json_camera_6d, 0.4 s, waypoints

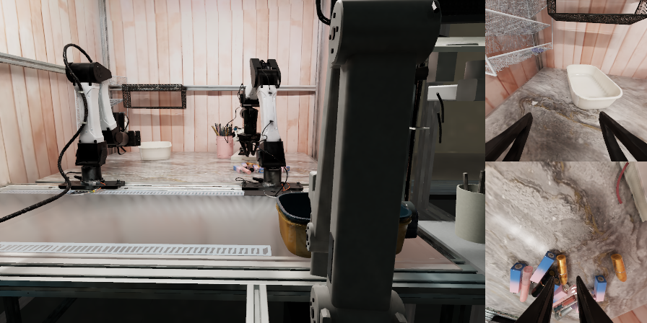R 33 -37 1344, 0 97 24, 76 -16 63, 33. L -529 -99 1372, -14 -2 99, 99 -8 14, 94. Camera 278, 0 -98 -19
{"right": {"position": [0.033, -0.037, 1.344], "rotation": [-0.649, -0.182, 0.739, 0.761, -0.157, 0.630], "gripper": 0.033}, "left": {"position": [-0.529, -0.099, 1.372], "rotation": [-0.072, -0.997, -0.032, 0.987, -0.076, 0.139], "gripper": 0.094}}

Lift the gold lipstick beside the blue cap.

{"right": {"position": [0.035, -0.036, 1.332], "rotation": [-0.669, -0.125, 0.733, 0.743, -0.117, 0.658], "gripper": 0.032}, "left": {"position": [-0.529, -0.099, 1.372], "rotation": [-0.072, -0.997, -0.032, 0.987, -0.076, 0.139], "gripper": 0.094}}
